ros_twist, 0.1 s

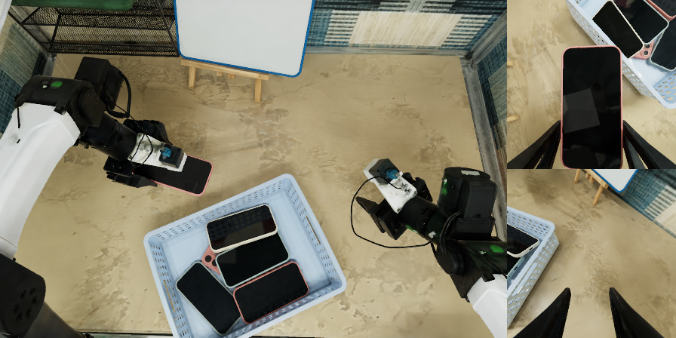R 327 -228 125, 57 44 -69, 70 -70 13, 56. L 368 194 137, -5 -40 -91, -96 28 -7, 74. Camera 150 -4 756, 32 1 -95, 3 -100 -1

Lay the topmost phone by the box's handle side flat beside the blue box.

right_twist: {linear: {x: -0.022, y: 0.052, z: -0.002}, angular: {x: -0.22, y: 0.17, z: 0.38}}
right_gripper: {position: 0.048}
left_twist: {linear: {x: 0.053, y: 0.080, z: -0.098}, angular: {x: -0.09, y: -0.02, z: 0.13}}
left_gripper: {position: 0.064}
